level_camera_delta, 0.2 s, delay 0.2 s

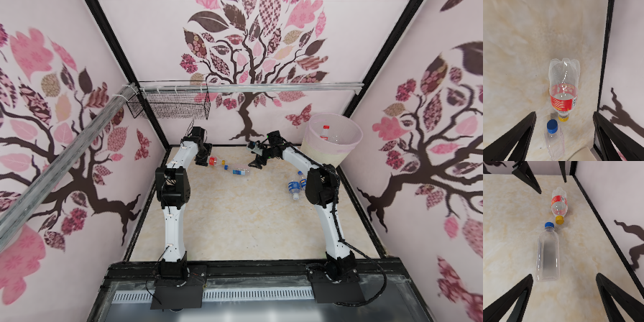R 57 686 592, -74 63 25, 23 -11 97, 87. L -206 701 616, 10 90 43, 19 -44 88, 80. Camera 799, 0 77 64, 100 0 0

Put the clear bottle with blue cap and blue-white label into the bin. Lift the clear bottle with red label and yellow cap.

R500521476485495499502 L500500500500500500499
